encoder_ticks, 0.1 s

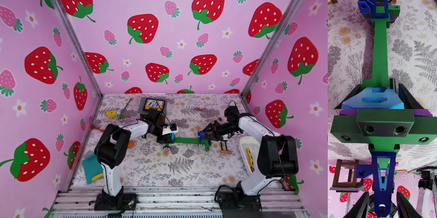R joints 1 95 65 -53 -49 98, 309 -170 128, 8 76 -64, -100 9 -3, 43. L joints -26 110 67 -21 45 58, 323 15 68, -5 -76 -65, -100 8 -2, 53. Camera -122 61 885, 64 0 -77, -1 -100 -1
2064,3131,2782,1448,1487,3159,43,1752,3302,2812,1814,2554,2710,53

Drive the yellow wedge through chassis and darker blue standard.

2064,3131,2782,1448,1487,3159,44,1752,3301,2812,1817,2558,2709,53
